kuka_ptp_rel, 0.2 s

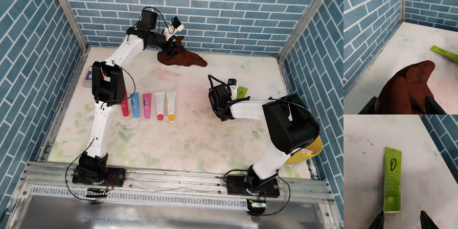R joints 27 98 44 -7 51 22, 359 -268 65, 62 -56 -55, -33 -83 46, 43. L joints -16 141 135 -34 47 30, 558 11 205, 29 -85 -44, -94 -34 2, 54. Camera -180 18 830, 51 2 -86, 6 -100 2

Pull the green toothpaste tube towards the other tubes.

R: PTP_REL {A1 -3.13, A2 3.70, A3 1.00, A4 5.18, A5 -1.47, A6 -3.72}
R: GRIP(43.1)
L: GRIP(31.5)
